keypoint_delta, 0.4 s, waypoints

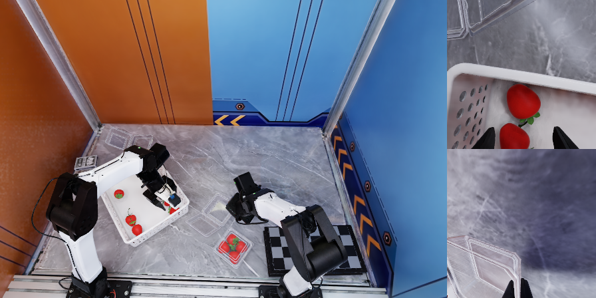R 28 889 419, -36 90 24, 73 44 -53, 5. L -213 842 438, 31 93 -21, -65 4 -76, 52. Camera 920, -1 77 64, 100 1 0

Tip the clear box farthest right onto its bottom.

R500504502504500504497497509 L508528497497500496503500502
